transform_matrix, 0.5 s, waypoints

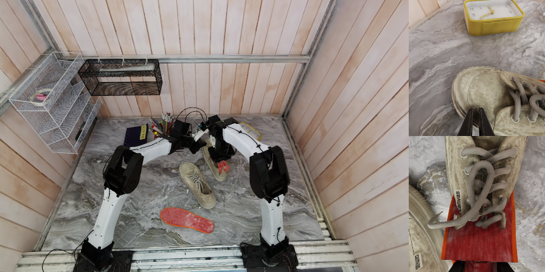R 373 -146 88, 6 0 -100, 31 -95 1, 28. L 500 -76 58, 37 -71 -60, -87 -49 4, 9. Camera -134 -55 869, 64 -3 -76, -3 -100 0
right matrix: 0.950 0.305 0.060 0.373 0.305 -0.952 0.005 -0.146 0.058 0.014 -0.998 0.088; gripper: 0.028
left matrix: 0.327 -0.870 0.371 0.500 -0.505 -0.492 -0.709 -0.076 0.799 0.044 -0.600 0.058; gripper: 0.009

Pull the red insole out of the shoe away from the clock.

right matrix: 0.950 0.306 0.063 0.372 0.306 -0.952 0.008 -0.146 0.063 0.011 -0.998 0.089; gripper: 0.000
left matrix: 0.327 -0.869 0.371 0.500 -0.506 -0.492 -0.708 -0.074 0.798 0.044 -0.601 0.055
